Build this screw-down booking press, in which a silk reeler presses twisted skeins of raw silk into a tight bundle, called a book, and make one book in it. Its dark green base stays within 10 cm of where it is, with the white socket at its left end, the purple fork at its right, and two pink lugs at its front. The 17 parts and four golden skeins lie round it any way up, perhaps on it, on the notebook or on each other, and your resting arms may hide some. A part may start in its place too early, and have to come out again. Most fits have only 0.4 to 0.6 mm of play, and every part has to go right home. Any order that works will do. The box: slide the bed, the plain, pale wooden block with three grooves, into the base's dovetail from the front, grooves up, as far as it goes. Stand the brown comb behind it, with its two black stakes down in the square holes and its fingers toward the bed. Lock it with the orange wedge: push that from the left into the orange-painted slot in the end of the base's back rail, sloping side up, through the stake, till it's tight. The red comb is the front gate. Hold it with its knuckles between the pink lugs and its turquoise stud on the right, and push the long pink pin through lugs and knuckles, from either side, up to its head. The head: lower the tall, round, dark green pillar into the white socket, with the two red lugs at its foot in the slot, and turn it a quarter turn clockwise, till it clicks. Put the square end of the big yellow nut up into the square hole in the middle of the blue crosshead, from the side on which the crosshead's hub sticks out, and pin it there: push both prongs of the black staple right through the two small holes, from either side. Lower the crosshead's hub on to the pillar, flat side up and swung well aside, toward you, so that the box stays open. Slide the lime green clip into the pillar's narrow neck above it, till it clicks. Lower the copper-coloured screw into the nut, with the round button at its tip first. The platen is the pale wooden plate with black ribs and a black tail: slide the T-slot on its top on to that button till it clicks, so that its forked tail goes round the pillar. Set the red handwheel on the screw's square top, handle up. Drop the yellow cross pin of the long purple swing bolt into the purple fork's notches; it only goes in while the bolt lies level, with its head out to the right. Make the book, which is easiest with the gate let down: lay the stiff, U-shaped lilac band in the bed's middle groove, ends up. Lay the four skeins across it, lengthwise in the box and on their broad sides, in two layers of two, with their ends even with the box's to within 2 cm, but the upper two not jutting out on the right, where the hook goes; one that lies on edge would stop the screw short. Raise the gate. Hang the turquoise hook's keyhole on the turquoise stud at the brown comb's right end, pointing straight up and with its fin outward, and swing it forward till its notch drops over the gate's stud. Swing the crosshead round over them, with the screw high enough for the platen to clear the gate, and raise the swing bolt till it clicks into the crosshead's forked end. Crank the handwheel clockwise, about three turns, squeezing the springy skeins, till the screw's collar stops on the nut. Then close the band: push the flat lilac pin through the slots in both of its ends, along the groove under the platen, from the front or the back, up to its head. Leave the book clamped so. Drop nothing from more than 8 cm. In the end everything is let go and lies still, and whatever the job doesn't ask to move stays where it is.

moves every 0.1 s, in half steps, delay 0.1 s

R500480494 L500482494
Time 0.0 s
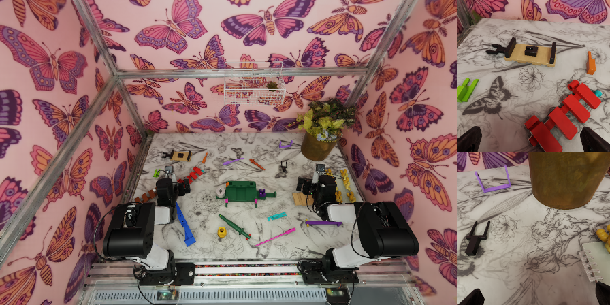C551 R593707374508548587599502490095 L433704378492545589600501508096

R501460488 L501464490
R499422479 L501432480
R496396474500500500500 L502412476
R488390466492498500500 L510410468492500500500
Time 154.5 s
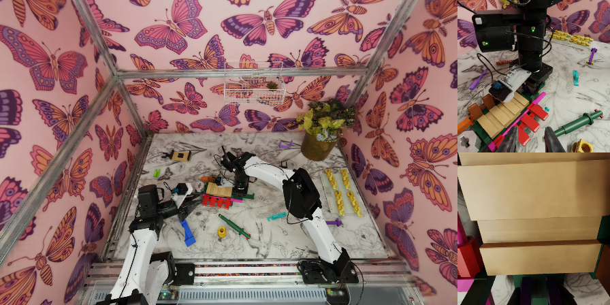C551 R512715361497600497517503599028 L471677339583529548550501414028

R557500496499492498490
R565500496499490496490
R571498496498490491490
R577498497499490489490
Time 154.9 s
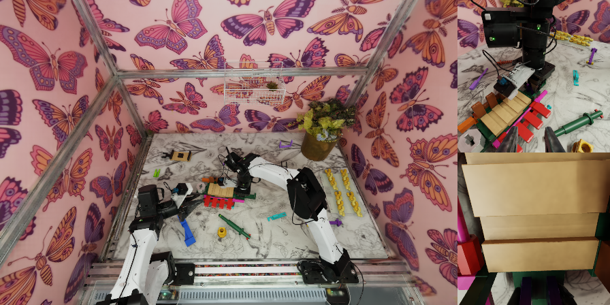C551 R514715361494600498514503599028 L471677339583529548550501414028

R579498498499492489490
R583498497497492487490
R585498497497492487490
R587498498498492485490
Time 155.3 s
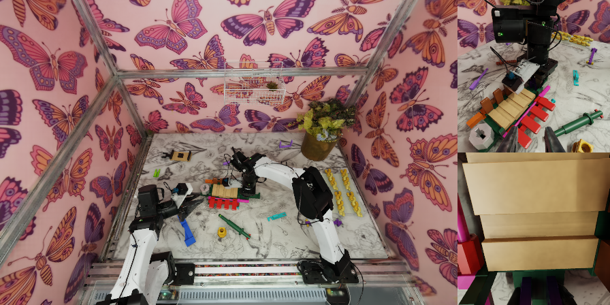C551 R520715361493600498509503600028 L471677339583529548550501414028

R590498496500494485490
R592498495498494485490
R500500500500500500490
R500500500
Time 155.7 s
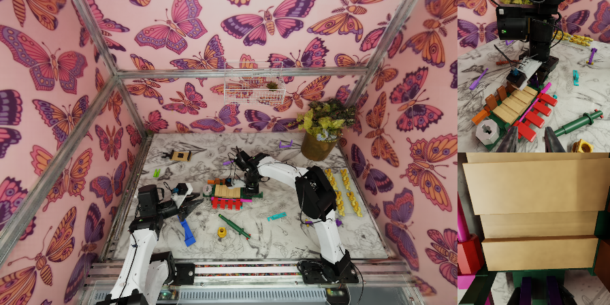C551 R523715361492600498507503600028 L471677339583529548550501414028

R485498502
R491498504
R491498504
R493500502
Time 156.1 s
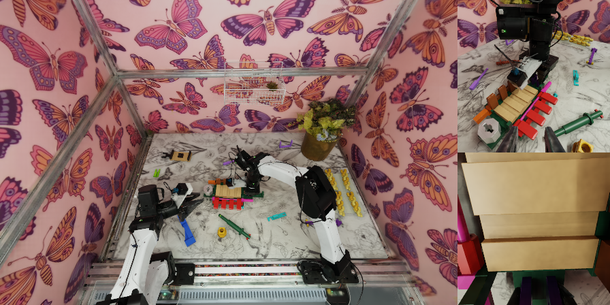C551 R523715361493600497506503600028 L471677339583529548550501414028

R493500502
R491498502
R493500502
R493500502
R494500500
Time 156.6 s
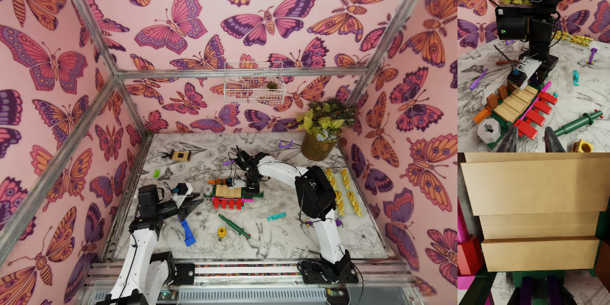C551 R523715362494600497505503600028 L471677339583529548550501414028

R494500500
R498496501502504500507
R503494503
R512492503500504498500
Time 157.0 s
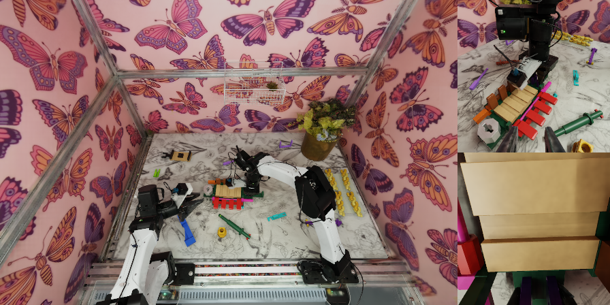C551 R523715362494600497506503600028 L471677339583529548550501414028

R518492503
R524492502501502496500
R531492502
R535492499
R540492496501500496500
R549492496500500494500
R552492497500498494500
R561492495500498492500
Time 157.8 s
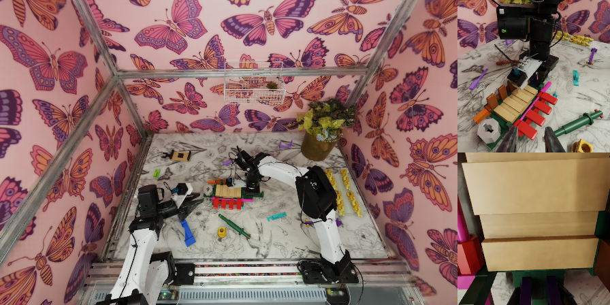C551 R523715362493600498506502600028 L471677339583529548550501414028

R567492495499498489500
R574492494499498487500
R580492494498498483500
R584492493499498481500
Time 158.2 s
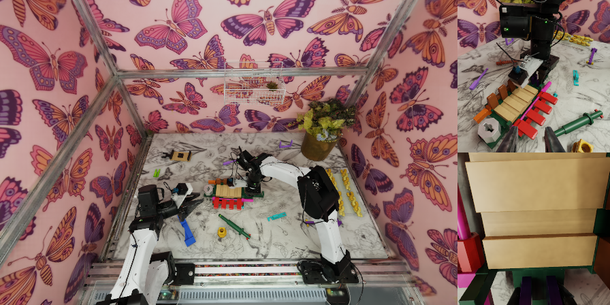C551 R524715361490599498506502600028 L471677339583529548550501414028

R586492493499496479500
R584492493499496479500
R586492493499496479500
R589492492500496477500
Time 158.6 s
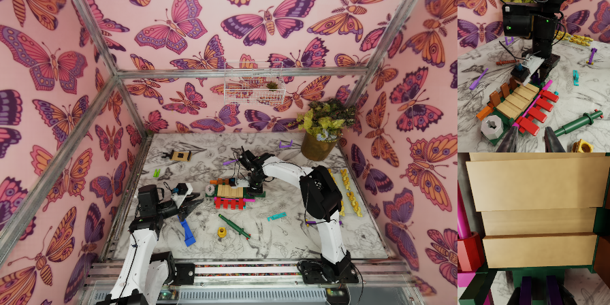C551 R526715362489599498506503600028 L471677339583529548550501414028

R589492492500496477500
R583492492500496477500
R578492493500496477500
R574492492500498477500
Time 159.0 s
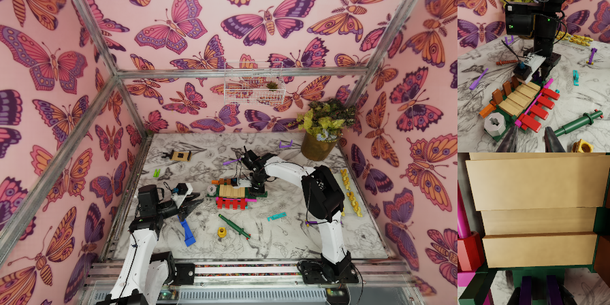C551 R528715362489599498505503600028 L471677339583529548550501414028

R574492492500498477500
R574492492500498477500
R574492492500498477500
R574492492500498477500
R574492492500498477500
R574492492500498477500
R574492492500498477500
R574492492500498477500
R574492492500498477500
R574492492500498477500
R574492492500498477500
R574492492500498477500
R574492492500498477500
R574492492500498477500
R574492492500498477500
R581492492500498477500
R585492491500498477500
R587492491500498477500
R589490490500496477500
R591490490500496477500
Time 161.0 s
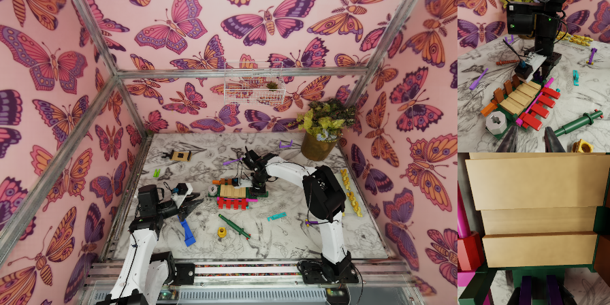C551 R529715361489599498505502600028 L471677339583529548550501414028

R587490489500498477500
R587490489500498477500
R587488489500498477500
R585488489499498479500
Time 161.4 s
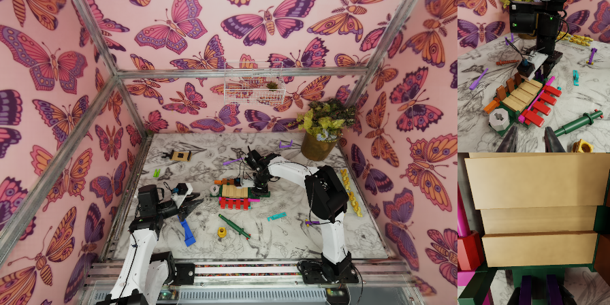C551 R532715361490599498505502600028 L471677339583529548550501414028

R587488489499496479500
R587488489499496479500
R584488488499498479500
R584488486499498479500
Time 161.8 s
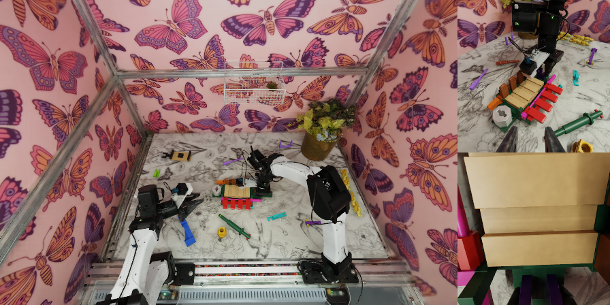C551 R534715361490599498505503600028 L471677339583529548550501414028

R584486486499498479500
R582486486499498479500
R584486486499498479500
R584486486499498479500
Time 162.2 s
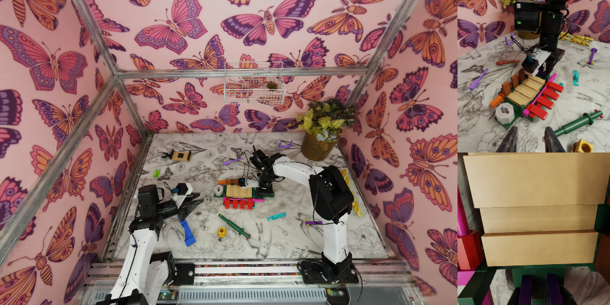C551 R537715361490600498505503600028 L471677339583529548550501414028

R582484486499498479500
R576484486499498479500
R569484487499498481500
R568484486499498481500
